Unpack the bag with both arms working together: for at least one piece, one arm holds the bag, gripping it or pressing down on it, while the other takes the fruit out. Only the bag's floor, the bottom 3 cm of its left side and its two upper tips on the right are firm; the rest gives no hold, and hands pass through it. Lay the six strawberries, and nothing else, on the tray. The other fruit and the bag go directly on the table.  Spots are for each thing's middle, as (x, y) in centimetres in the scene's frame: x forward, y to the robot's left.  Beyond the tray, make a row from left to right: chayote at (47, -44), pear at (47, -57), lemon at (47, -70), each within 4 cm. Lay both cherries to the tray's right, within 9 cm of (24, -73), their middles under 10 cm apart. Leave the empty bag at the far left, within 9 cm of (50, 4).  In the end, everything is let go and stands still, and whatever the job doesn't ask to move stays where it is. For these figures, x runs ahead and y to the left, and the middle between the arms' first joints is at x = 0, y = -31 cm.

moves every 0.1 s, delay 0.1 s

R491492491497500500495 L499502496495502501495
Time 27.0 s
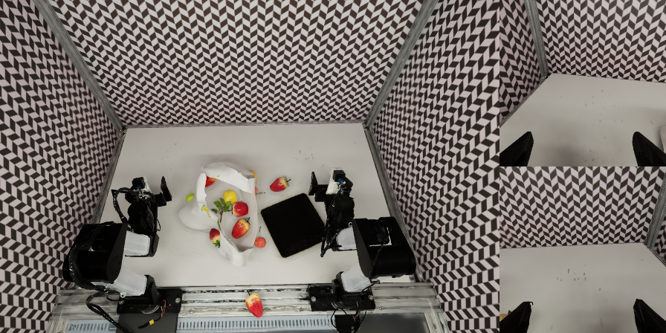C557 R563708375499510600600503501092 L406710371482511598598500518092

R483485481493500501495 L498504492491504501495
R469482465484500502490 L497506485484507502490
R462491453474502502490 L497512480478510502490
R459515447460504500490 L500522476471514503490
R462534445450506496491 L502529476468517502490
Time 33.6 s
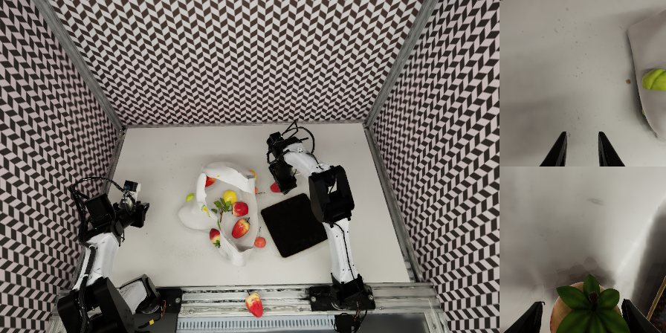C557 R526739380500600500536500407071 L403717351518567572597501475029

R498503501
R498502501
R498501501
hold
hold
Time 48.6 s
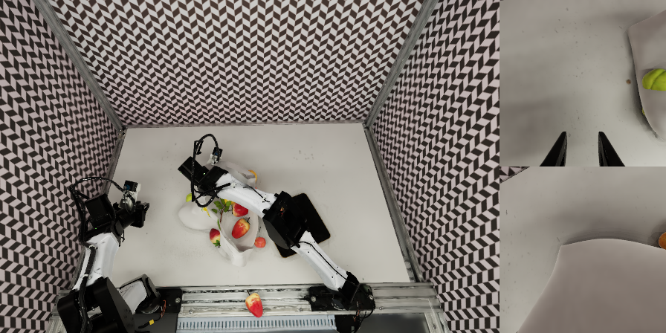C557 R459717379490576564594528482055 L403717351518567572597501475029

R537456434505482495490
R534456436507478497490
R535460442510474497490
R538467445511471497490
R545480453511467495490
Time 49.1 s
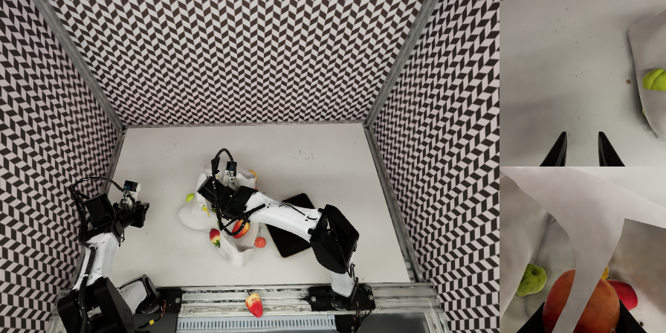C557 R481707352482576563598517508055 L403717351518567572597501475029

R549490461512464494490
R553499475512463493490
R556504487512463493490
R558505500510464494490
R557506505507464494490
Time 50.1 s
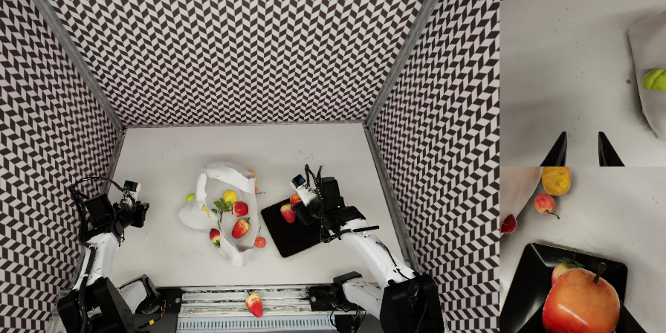C557 R544718351464580547577497563055 L403717351518567572597501475029

R527496504498468503490
R506492498501474504490
R492491493501481505490
R486491491501487506490
R487491494501492506490
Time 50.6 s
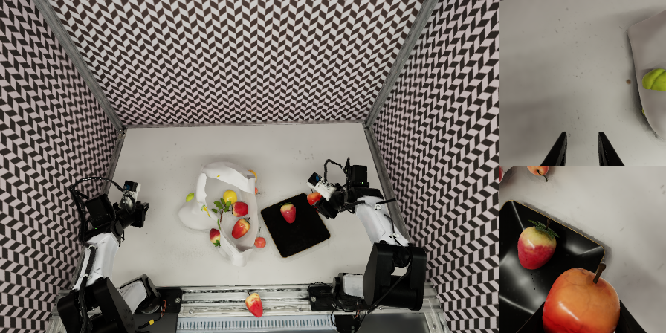C557 R554720353456582536561498579055 L403717351518567572597501475029

R489491497501494506490
R490491498500496505490
R492491499500497505490
R494494500500498503490
R497498499
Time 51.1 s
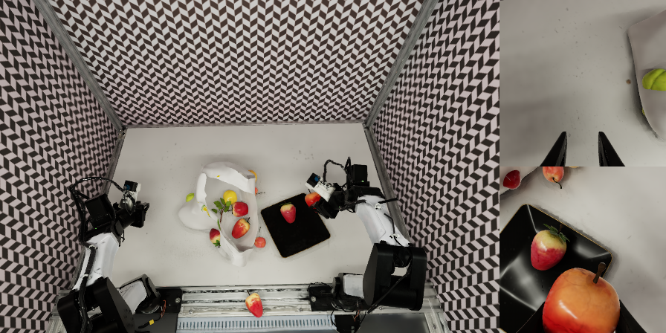C557 R551717352451580535557499582055 L403717351518567572597501475029

R498500499
hold
hold
hold
R498513504
R496527507
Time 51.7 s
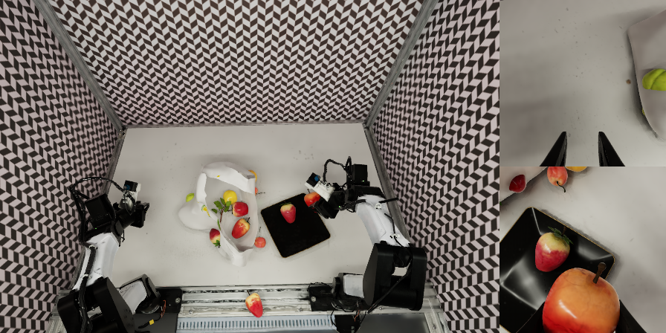C557 R551717352450580534557500582055 L403717351518567572597501475029

R492541509
R490549508
R492540509
R495529512504503499490
R498517512504503498490
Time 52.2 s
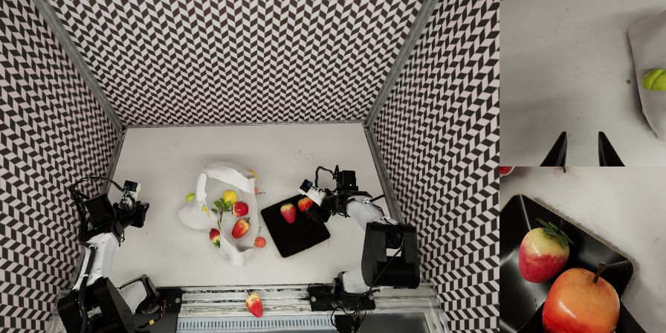C557 R547732354448580531555503584055 L403717351518567572597501475029

R500513508503503498490
R501510505502503498490
R502509501501503498490
R502509498499503498490
R502509497498502498490
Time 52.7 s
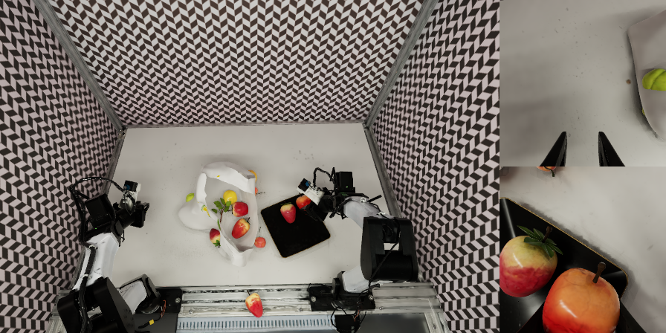C557 R546733357448578535556500583055 L403717351518567572597501475029

R502509496498502498490
R502508496498502498490
R502507497
R501504498
R501502500
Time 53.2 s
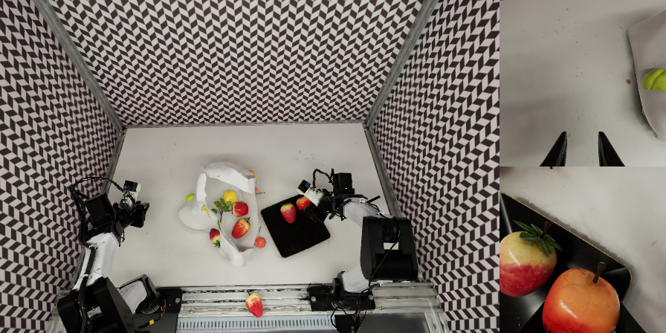C557 R547735356450580534557500582055 L403717351518567572597501475029

hold
hold
hold
R500500499500500500514
R500500499500500500509
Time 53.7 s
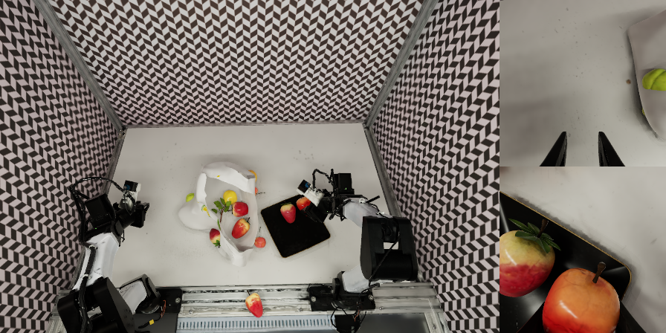C557 R547735356451580535557500582055 L403717351518567572597501475029

R500500499500500500508
hold
hold
hold
hold
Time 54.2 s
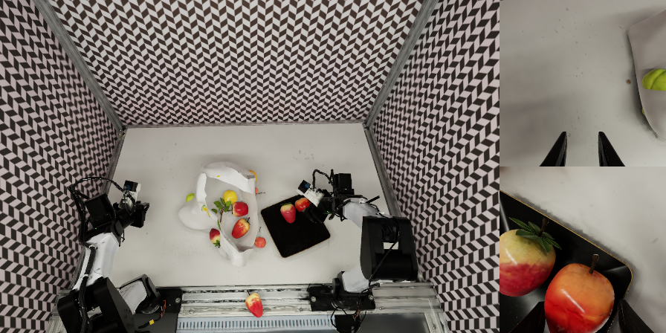C557 R547736356451580534557500582064 L403717351518567572597501475029

R501491500502500500500
R502482501503500500500
R507467497503500500500
R511454494503500500500
R505452492
R497458488502501501500
R474473478499505503500
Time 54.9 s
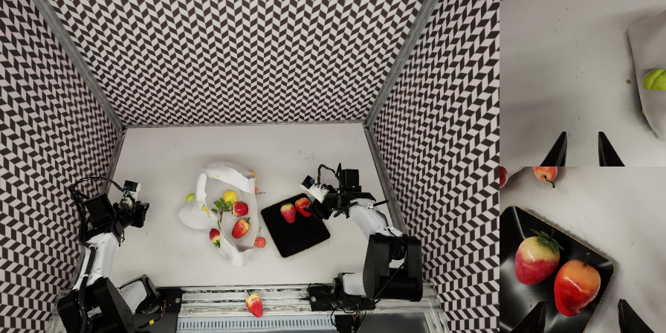C557 R549723355452578539559496581064 L403717351518567572597501475028

R455481472498509504500
R438494468495515504513
R435503472494521504513
R435502481494529505507
R437497489495535506500
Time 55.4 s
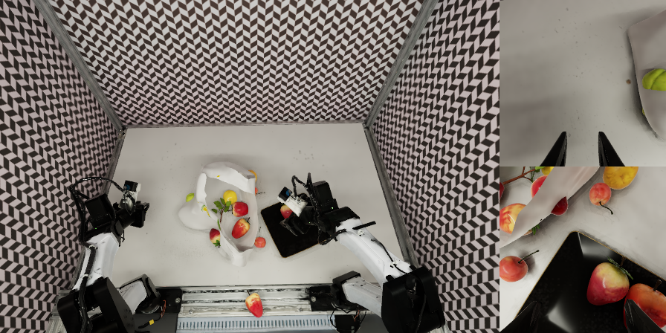C557 R522721337452580535561502579076 L403717351518567572597501475028

R435488497494542509500
R433483502492547510500
R428477510490553514500
R426478513486557516500
R430490518479562518500
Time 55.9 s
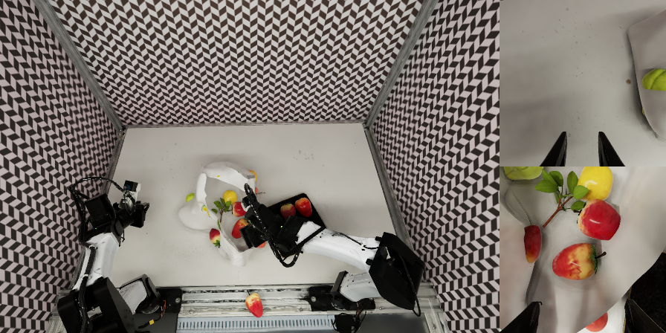C557 R489719330462583540587518546076 L403717351518567572597501475028

R432501521474564519500
R436510525471565520500
R438515525470565520500
R450515521472556517500
R460514517475548515500
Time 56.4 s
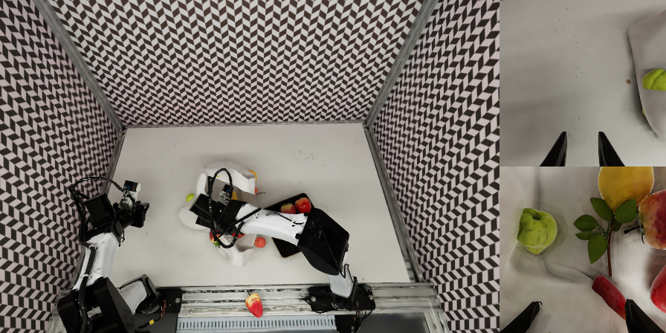C557 R461722339470588536588541475076 L403717351518567572597501475028

R483510508483532508500
R496505504490520503500
R505502501495511500500
R504500503497506499500
R503500505499503499500
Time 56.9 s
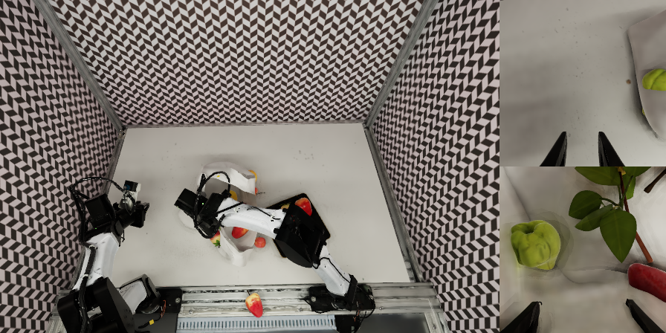C557 R453726340472591530569541441076 L403717351518567572597501475028

R502499505
R502500505
R502501504
R502502504
R501501503
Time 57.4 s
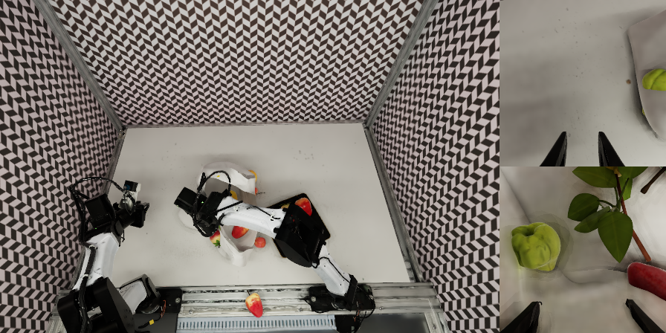C557 R453725341473592529569540440076 L403717351518567572597501475028

hold
hold
hold
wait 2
R495499509500502501500
R491498518499504502500
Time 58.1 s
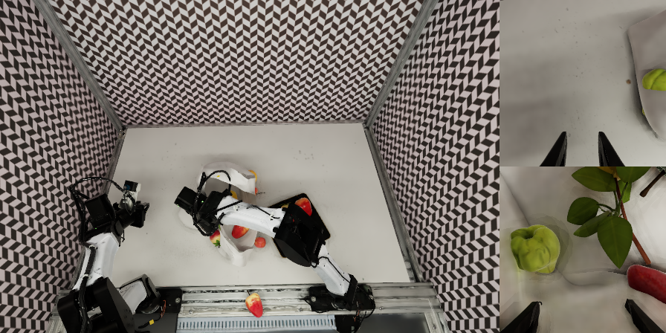C557 R453725342473592529569540439076 L403717351518567572597501475028

R485496529499506502500
R484496533498507502500
R485499529497506501500
R489502523496504500500
R492516514495502498500
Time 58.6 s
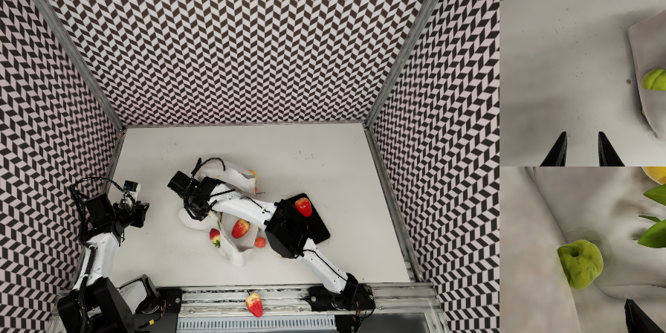C557 R445722355471589534562545436076 L403717351518567572597501475028

R493528509495501498500
R494536504495500497500
R494537503495500498500
R493527503497500500500
R493518503
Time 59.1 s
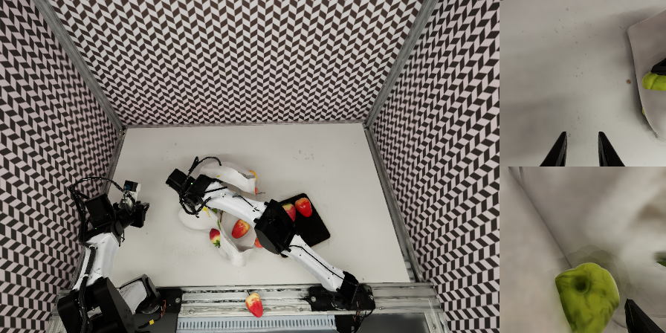C557 R442734360475592531562540433076 L403717351518567572597501475028

R493509503499500503500
R492505502499499503500
R493503501499499503500
R494502500499499503500
R496502499
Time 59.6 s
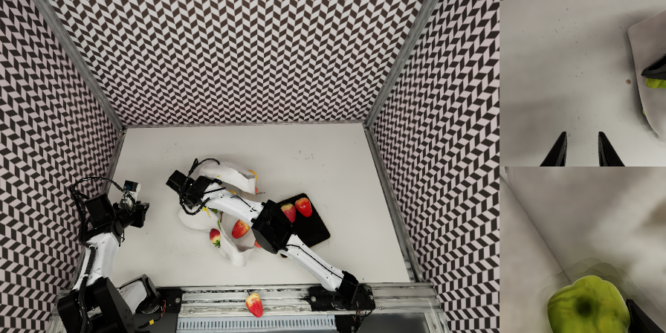C557 R441736362475592531562540433076 L403717351518567572597501475028

R496502499
R497503499
R498503499
R499503498
R500503498
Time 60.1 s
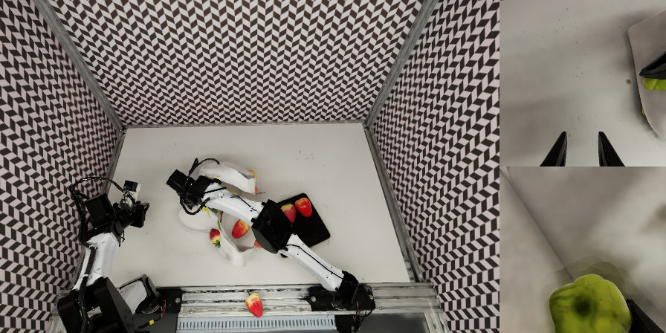C557 R440737362472591530561541433076 L403717351518567572597501475028

hold
hold
hold
hold
hold
